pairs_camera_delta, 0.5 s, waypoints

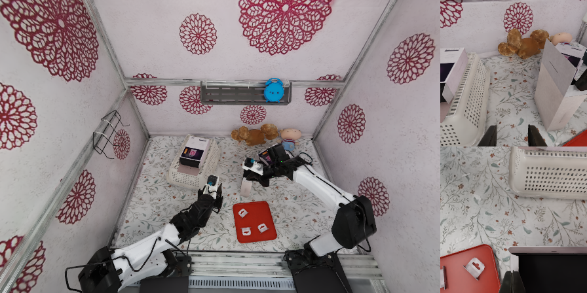R 137 149 850, -70 36 62, 19 -74 64, 0. L -14 168 789, 33 -51 79, 94 26 -22, 29. Camera 937, 0 -65 -76

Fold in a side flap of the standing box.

R: position x=+3 y=-3 z=+23 rotation rx=-0.3 ry=+0.7 rz=-0.4 | L: position x=+0 y=+0 z=+0 rotation rx=+0.1 ry=+0.0 rz=-0.1 grip=+1
